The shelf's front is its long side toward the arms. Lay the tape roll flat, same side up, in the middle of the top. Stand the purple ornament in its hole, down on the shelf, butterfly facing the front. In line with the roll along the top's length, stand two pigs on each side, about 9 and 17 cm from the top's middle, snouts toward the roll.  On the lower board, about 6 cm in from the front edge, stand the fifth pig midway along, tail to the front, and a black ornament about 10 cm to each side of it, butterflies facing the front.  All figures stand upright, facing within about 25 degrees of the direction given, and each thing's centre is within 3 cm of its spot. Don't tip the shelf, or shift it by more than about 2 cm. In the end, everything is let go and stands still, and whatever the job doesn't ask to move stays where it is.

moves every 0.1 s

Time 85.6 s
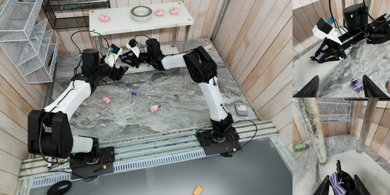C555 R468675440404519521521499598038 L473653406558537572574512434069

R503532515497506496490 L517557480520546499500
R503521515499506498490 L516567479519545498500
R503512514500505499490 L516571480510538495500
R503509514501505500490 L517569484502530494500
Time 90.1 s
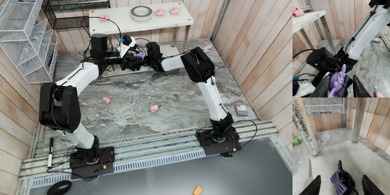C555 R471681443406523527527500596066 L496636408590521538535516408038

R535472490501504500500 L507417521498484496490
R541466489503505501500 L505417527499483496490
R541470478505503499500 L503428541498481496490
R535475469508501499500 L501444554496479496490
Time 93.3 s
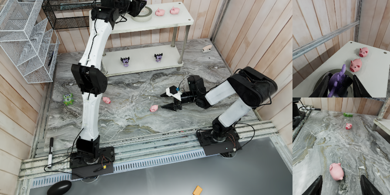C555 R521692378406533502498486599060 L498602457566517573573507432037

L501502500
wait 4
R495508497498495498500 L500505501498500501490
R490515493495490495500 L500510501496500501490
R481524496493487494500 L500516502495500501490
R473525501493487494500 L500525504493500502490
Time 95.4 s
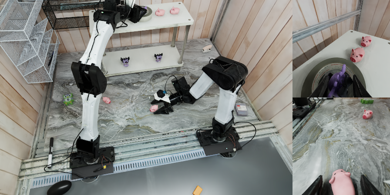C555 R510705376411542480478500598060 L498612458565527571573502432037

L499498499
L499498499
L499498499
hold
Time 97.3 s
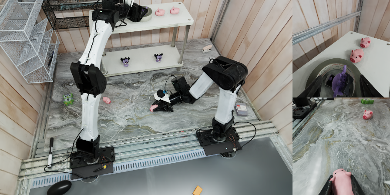C555 R510704376411541480478499597027 L497611458565527571574502432060

R501468501509501506490 L484482481500498500500
R500466508508507505490 L477469467503499500500
R501468515506513502490 L473454456507499500500
R499476530501523497490 L471458447510501502500
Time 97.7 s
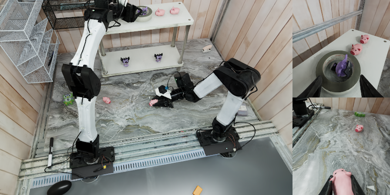C555 R509694378408537488483489598027 L489606450562528573576501435060

R497480542497531495490 L472467444511503504500
R495483554493539494490 L474490443508505506500
R493480563493544495490 L475505445507506506500
R493476568493548497490 L474520446506506507500
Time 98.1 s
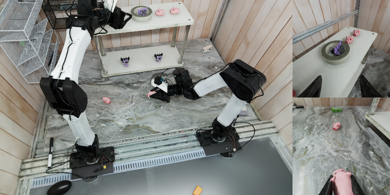C555 R506690391411544515514493599027 L478604431562529573575507434060

R495475569494550498490 L474526446507506507500
R499476569494551499490 L474531449509506506505
R501479568494551500490 L473534451511506506505
R505485566494551500490 L472543456511505505505
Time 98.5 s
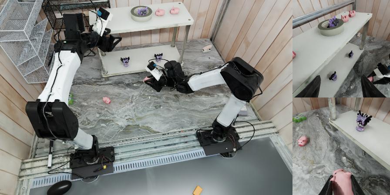C555 R500682408425546548553497585027 L467619414561532573574512433065

R507490563494551500490 L472549461511505505500
R509489559496552501490 L472555467510504505500
R511487557497552503490 L473557472510504506500
R513487554500552504490 L474559475510504506500
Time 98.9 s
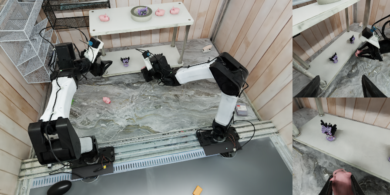C555 R496679425452549573584500555027 L455641402558533575574516435066

R515488552501551504490 L475560476511504506500
R516489549503551504490 L475561477511503506506
R517489546505550504490 L475561478511502506506
R516491540507545504490 L475561479510501507505
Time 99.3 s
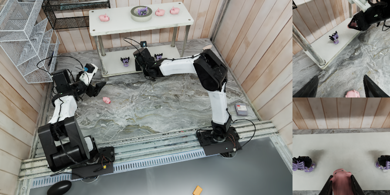C555 R494676441485546587599504514027 L444666394553533578577520439072

R515493535508540504490 L474562480509500508500
R514500526507531502490 L479563482505500506500
R511505520506524501490 L484562482501500504500
R511517511503516497490 L498550490497505500500
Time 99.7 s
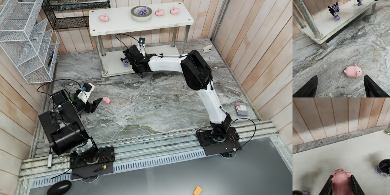C555 R492677450506542590599508490027 L435689387548538579580519443073

R509526508501511495490 L509540497495508496500
R509528504500508494490 L522530509494514494500
R509524504501506494490 L530525518493518493500
R508514504502506496490 L530517520495518495500
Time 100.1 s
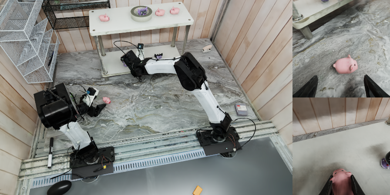C555 R493688451511545588599502487027 L440702390558543569574507433073

R508506504503506497490 L526512517497515496500
R508501504504506498490 L520509507498510496500
R507498504504506499490 L517508502497508496500
R507495504504505499490 L513504500498506496500
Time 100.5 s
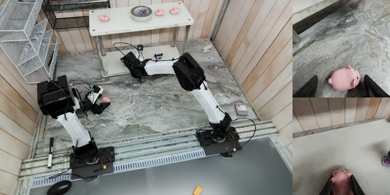C555 R493690451512546588599500486027 L444706393565544562568504427073

R507495504504505499490 L510501499499505497500
R507495504504505499490 L509500497499504497500
R507495504504505499490 L509501496499504497500
R506495504504505499490 L509501496499504497500
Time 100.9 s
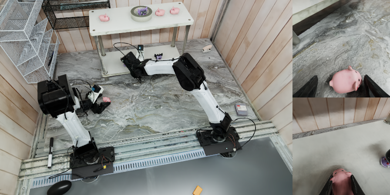C555 R494689451514544589599499484027 L445706394565544562567504426073

R505497503503504500490 L509501496499504497500
R503497503502503500490 L507500496499503497500
R502498501 L505500497499502497500
L503500498
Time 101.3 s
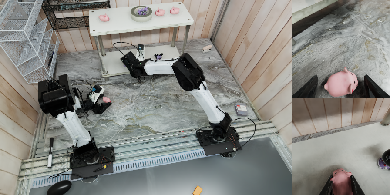C555 R495688452517542589598500481027 L446706393568543560566502425073

hold
hold
hold
hold
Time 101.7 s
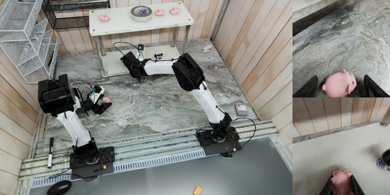C555 R495688452517542589598500481027 L447706393568542559565501424073

R500501500499499500536 L499500500500500500460
R500501500499499500536 L499500500500500500460
R500501500499499500525 L499500500500500500478
R499501499 L499500500500500501494
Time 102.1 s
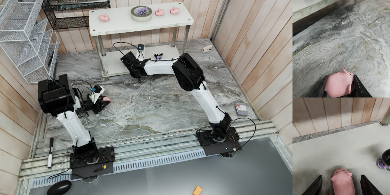C555 R495688452517542589598500481061 L447706393569542559565501424039

R499501499 L499500500500500501495
L499500500500499501495
R498497494499498500500 L499494501503499501477
R496493489500497500500 L499488501505499502490
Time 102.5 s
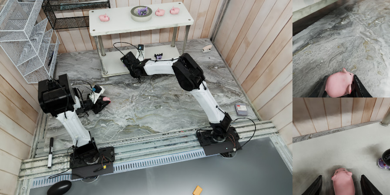C555 R495689452517542589598500481061 L447706393569542559565501424039

R496485481500496500500 L499478501509499504490
R493475472501494501500 L499469500512499506490
R488459462501490503500 L500460501509496505490
R485450455500486504500 L500456502503493503490
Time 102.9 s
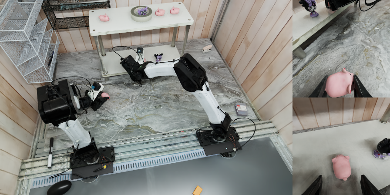C555 R493687443512544589599497488061 L447695394566538564565514425039

R497458458493481501500 L505445507499490501490
R509471463487478496500 L508437512496488500490
R534483468482476491500 L509428518495486499490
R551489471479475489500 L507425519494484498490
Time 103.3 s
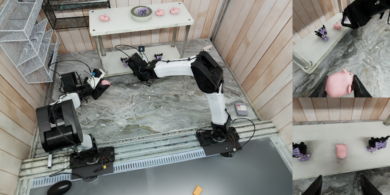C555 R498679430496555584599494508061 L451671398562536570568519429039

R557490475481477490500 L506429518492481497490
R552487480484480493500 L506431517491479497490
R535488484490485497500 L506431519492478497490
R525492488494490498500 L504429520493476496490
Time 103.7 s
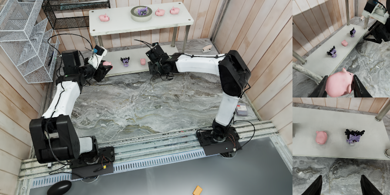C555 R516674426489567574597490523061 L457645404555536575576516437039

R512496492497493499500 L502428524494474496490
R506497494499495499500 L501429527494473495490
R502496496500497500500 L501436535495472494490
R502494497 L500442540495472494490
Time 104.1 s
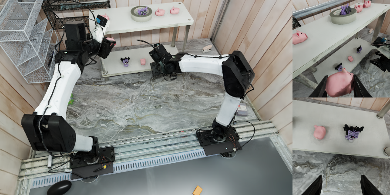C555 R517675425488569571596489526061 L464619413543535583586512450039

R502493498 L498452548496471493490
R502493498 L497458555497471493490
R502493498 L496469562498471493490
R501495499 L495476566500471492490
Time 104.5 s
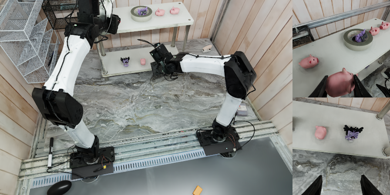C555 R518674424487568572596490528061 L468606432528535589594506468039

R501497500 L494485566501473492490
L494490564503475492490
L495497552503479494490
L496503541503483496490
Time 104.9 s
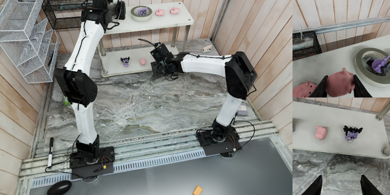C555 R518673424486568572596490528061 L470607452514534593599501485039

L496514523499488498490
L495520513497491500490
L493521506496493501490
L493523504496494501490
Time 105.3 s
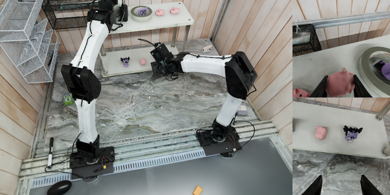C555 R518673424486568572596490528061 L471614456510540591599501489038

L494521504496494501490
L494514503498494501490
L493501502502495500490
L494499503502495500490
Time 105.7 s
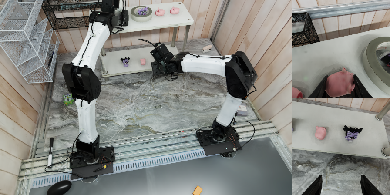C555 R518673424486568572596490528061 L471620457509545589599502489038

L494496503503495500490
L494495502503495500490
L494495502503495500490
L494495502503495500490
